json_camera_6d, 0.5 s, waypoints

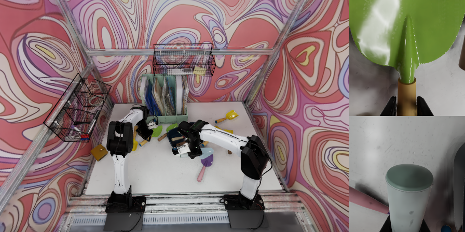R 99 223 820, -4 70 72, -21 -71 68, 21. L -182 157 971, 11 74 66, 78 34 -52, 22. Camera 880, 0 -64 -77
{"right": {"position": [0.099, 0.223, 0.820], "rotation": [-0.978, 0.123, -0.171, -0.207, -0.707, 0.677], "gripper": 0.021}, "left": {"position": [-0.182, 0.157, 0.971], "rotation": [0.612, -0.573, 0.545, 0.784, 0.344, -0.517], "gripper": 0.022}}

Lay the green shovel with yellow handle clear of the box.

{"right": {"position": [0.242, 0.210, 0.852], "rotation": [-0.615, -0.656, 0.438, 0.787, -0.476, 0.391], "gripper": 0.000}, "left": {"position": [-0.107, 0.121, 0.872], "rotation": [0.948, -0.225, 0.223, 0.317, 0.631, -0.708], "gripper": 0.000}}
